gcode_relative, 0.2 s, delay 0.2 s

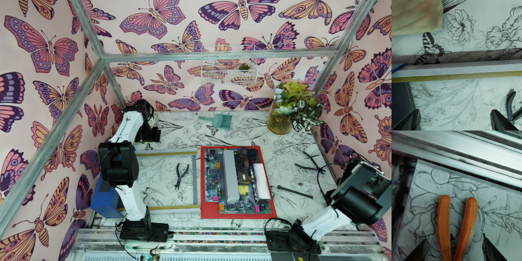R 133 -511 38, -31 -9 -95, -33 94 2, 59. L 380 336 132, 13 1 -99, 5 -100 0, 74. Camera -154 45 885, 63 7 -77, 7 -100 -4

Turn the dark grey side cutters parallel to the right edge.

T1 G91 G1 X19.3 Y6.0 Z4.0 A2.3 B-1.8 C3.9 S51.4
